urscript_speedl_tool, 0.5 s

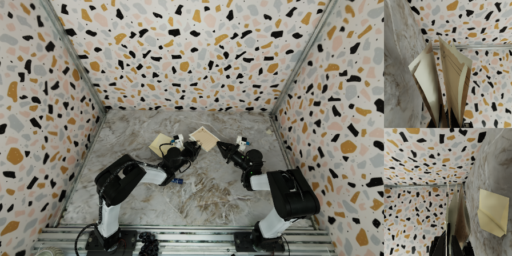R 142 701 466, -71 1 71, 0 100 -2, 8. L 53 711 479, 70 2 71, 1 -100 2, 9. Camera 871, 1 78 63, 100 -1 0

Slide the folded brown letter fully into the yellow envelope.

speedl(in_tool([0.038, 0.015, -0.059, -0.02, 0.02, 0.04]), a=5) # right
rq_move(236) # right
speedl(in_tool([0.000, 0.000, 0.000, 0.00, 0.00, 0.00]), a=5) # left
rq_move(229) # left
